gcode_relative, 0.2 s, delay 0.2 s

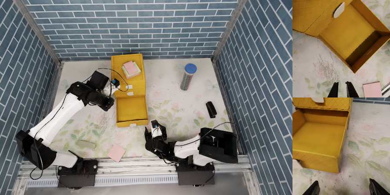R 193 -91 67, 88 24 -41, 27 -96 1, 69. L 273 124 213, 27 -26 -93, -65 -76 2, 15. Camera -144 -44 986, 50 -2 -87, -3 -100 0

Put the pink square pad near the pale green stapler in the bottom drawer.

T1 G91 G1 X0.1 Y-0.6 Z-0.4 A0.0 B0.2 C0.0 S69.7
T2 G91 G1 X-41.9 Y1.2 Z-29.4 A1.3 B2.2 C2.2 S54.6
